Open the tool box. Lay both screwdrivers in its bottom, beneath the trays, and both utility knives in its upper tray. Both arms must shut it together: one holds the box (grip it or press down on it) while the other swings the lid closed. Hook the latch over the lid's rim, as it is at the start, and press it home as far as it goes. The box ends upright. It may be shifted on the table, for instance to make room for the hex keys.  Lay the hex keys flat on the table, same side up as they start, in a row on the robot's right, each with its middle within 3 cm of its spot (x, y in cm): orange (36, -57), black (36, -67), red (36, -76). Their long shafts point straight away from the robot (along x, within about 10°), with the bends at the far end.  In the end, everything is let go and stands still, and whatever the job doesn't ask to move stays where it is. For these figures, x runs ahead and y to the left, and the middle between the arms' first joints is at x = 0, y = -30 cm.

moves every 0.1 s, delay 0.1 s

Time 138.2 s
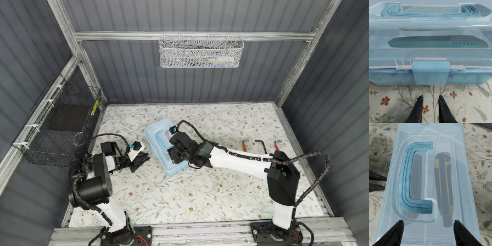C551 R490689362461572557584502554061 L456709363579540546551498414018

R505511494497499495500 L510502506
R505511494497499495500 L513503509
R505511494497499495500 L515505510
R505511494497499495500 L513508511500497502500
R505511494497499495500 L512511511499496502500
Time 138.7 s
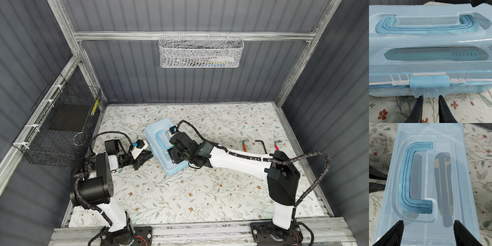C551 R490689362461572557584502554061 L460708365581538545549499413018

R505511494497499495500 L506513507497496502500
R505511495497499495500 L504513505498497502500
R504511495497499495500 L503513503498497502500
R504511495497499495500 L502513502498498502500
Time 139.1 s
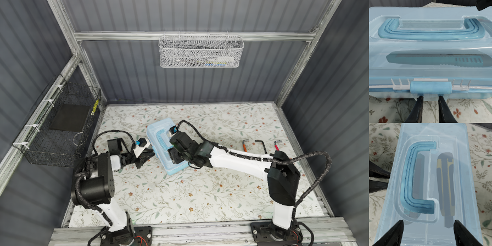C551 R490689362461572557584502554061 L462707367580538546551499414017

R504511495497499495500 L502513502498498502500
R504511495497499495500 L502513501498498503500
R504511495497499496500 L502512500498498502500
R504511495498498496500 L501509499
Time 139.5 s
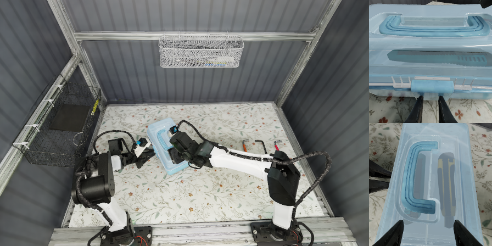C551 R490689361461572557584502554061 L462709368579539547552499414017

R504511495498498496500 L501506499
R504511495498498496500 L500503500
R504511495498498496500
R504511495498498496500
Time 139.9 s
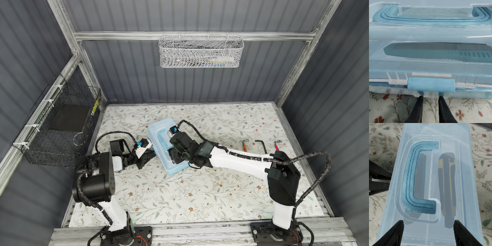C551 R491689361461572557584502554061 L463711368578541548553499415017

R504511495498498496500
R504511495498498495500
R504496495498498495500 L493495495
R504481495498499495500 L487492492
R510466494497500496500 L482488488500500500504
R513452496499503498500 L478482486
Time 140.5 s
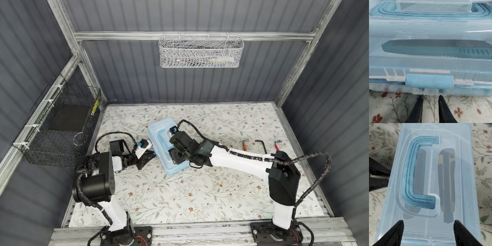C551 R492688360464576554583500555061 L462712366578542547553497415018

R528450498501510502500 L480477484502501501540
R543449499503517506500 L482476483501500502539
R559452499504523507500 L489480487501501501520
R567455501505527508500 L494485491
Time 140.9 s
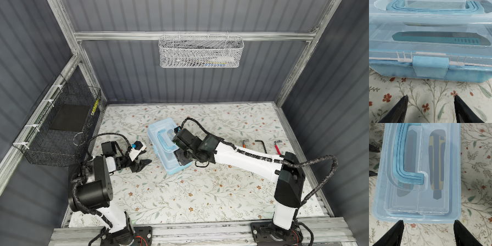C551 R502684354474584548586497551061 L455709362575545548555498416059

R570460505506529507500 L497488496
R570467505506529506500 L497489499
R570470504506529505500 L497488501
R570471503506529505500 L496487502
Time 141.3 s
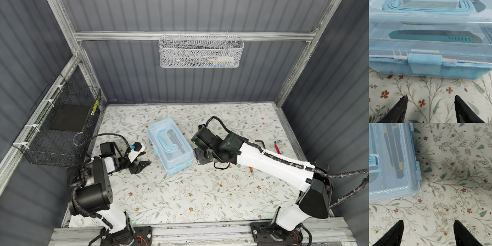C551 R525679351487586550595497530061 L455709360576546547554497416059

R570470503506529505500 L497488501
R570471502506528505500 L499490500
R570473501506528504500 L501494499
R571475500506527503500 L501498499
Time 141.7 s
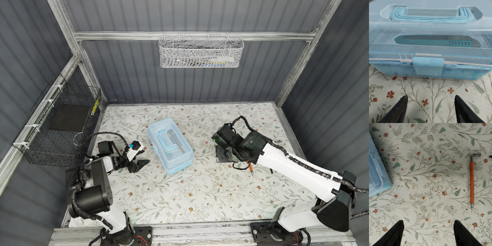C551 R548676349500588548600497504061 L454706361576544548554499416059

R548478503507520502500
R525481506509512502500
R507484509510507502500
R501484511510504502500
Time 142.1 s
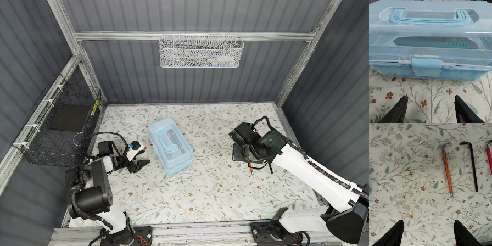C551 R563674346509589545599496486061 L454705360576544547553499415059

R500482513511504503500
R499481514511504503500
R498482513511503503500
R498484511509502503500
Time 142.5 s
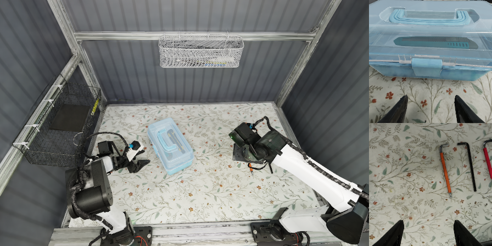C551 R564674347511588547599496484061 L454705360576544547553499415059

R497487508507501503500
R497491506504500502500
R498496503
hold
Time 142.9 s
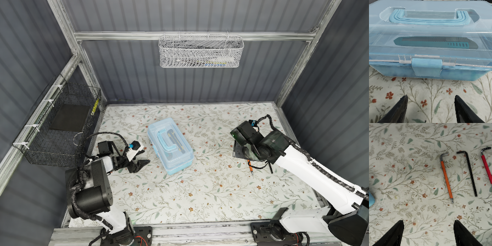C551 R563670349510584553598500483061 L454705360576544548553499415059

hold
hold
hold
R500502499
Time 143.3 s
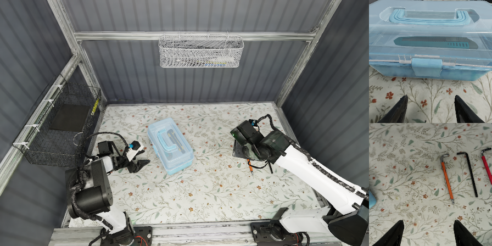C551 R563670350509584553598500482061 L454705360576544548553499415059

hold
hold
hold
hold
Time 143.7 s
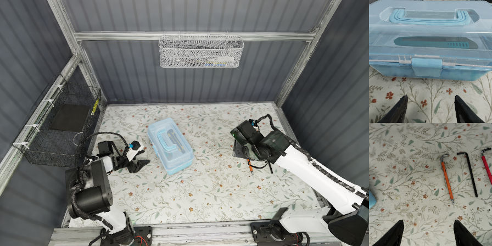C551 R563670350509584553598500482061 L454705360576544548553499415059

hold
hold
hold
hold
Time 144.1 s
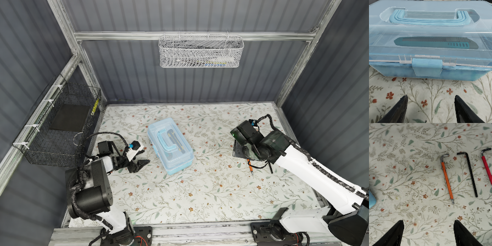C551 R563670350509584553598500483061 L454705360576544548553499415059

hold
hold
hold
hold
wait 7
done
